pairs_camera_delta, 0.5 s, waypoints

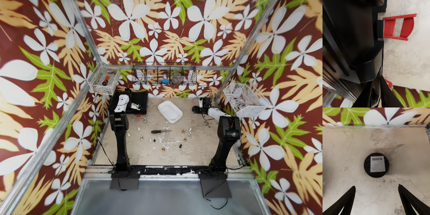R 366 27 1037, 0 3 100, 100 2 0, 91. L -303 24 1017, -15 49 86, -2 86 -50, 17. Camera 895, 1 -63 -78

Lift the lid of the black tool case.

R: position x=+0 y=+0 z=+0 grip=+1 | L: position x=+0 y=-39 z=-30 rotation rx=+2.9 ry=-0.4 rz=+0.3 grip=-4
